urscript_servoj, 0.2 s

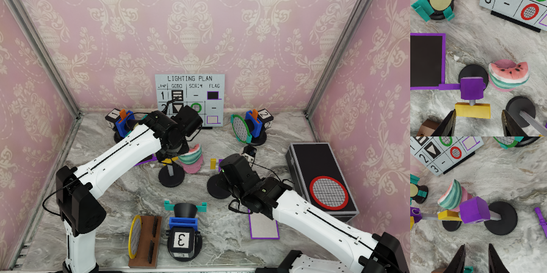R joints 43 67 51 -31 18 60, 276 -119 186, 68 21 -70, -21 -86 -46, 26. L joints -42 113 114 -76 -24 -60, 360 65 210, 46 13 -88, 35 -93 4, 52. Camera -127 -39 879, 63 -1 -77, -1 -100 1
servoj([0.7513, 1.1618, 0.8880, -0.5360, 0.3144, 1.0428]) # right
rq_move(183) # right
servoj([-0.7364, 1.9755, 1.9974, -1.3179, -0.4211, -1.0529]) # left
rq_move(112) # left

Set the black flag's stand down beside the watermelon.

servoj([0.6723, 1.1069, 0.8377, -0.5853, 0.4109, 0.8024]) # right
rq_move(186) # right
servoj([-0.7398, 1.9726, 1.9788, -1.3266, -0.4689, -1.0725]) # left
